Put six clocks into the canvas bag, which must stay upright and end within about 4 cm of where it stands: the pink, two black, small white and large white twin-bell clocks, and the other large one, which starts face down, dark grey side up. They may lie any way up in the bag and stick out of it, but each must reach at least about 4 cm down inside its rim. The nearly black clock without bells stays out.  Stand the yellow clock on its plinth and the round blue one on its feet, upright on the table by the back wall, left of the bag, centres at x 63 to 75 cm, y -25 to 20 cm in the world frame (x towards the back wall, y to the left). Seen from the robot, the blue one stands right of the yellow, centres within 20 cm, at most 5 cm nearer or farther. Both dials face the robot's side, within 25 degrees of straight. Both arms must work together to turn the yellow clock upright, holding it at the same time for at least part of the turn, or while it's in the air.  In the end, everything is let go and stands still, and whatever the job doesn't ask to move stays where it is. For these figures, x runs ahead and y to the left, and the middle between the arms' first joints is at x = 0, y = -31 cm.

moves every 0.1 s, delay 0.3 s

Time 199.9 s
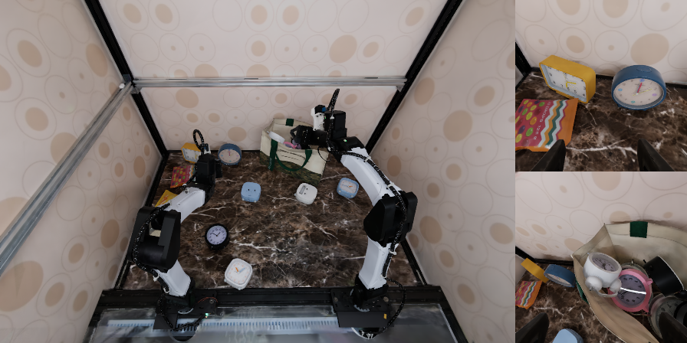C551 R546644422456544578588536529093 L449674407485541590599500516059

R500498500
R500498500
R500498500
R500498500
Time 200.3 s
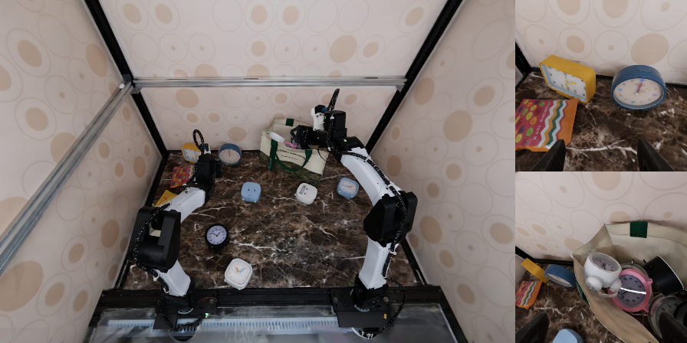C551 R546644422456544578588536529093 L449674407485541590599500516059

R500498500
R500498500
hold
R500498500
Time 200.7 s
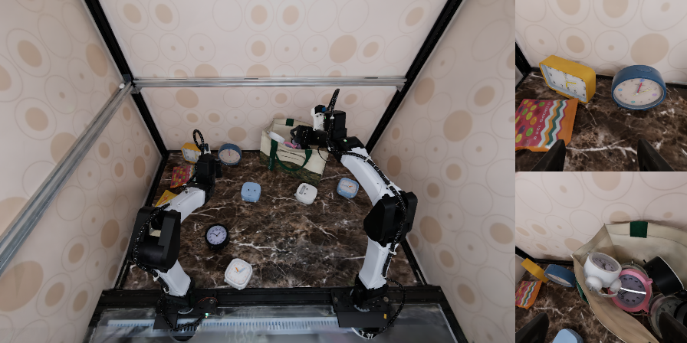C551 R546644422456544578588536529093 L449674407485541590599500516059

done
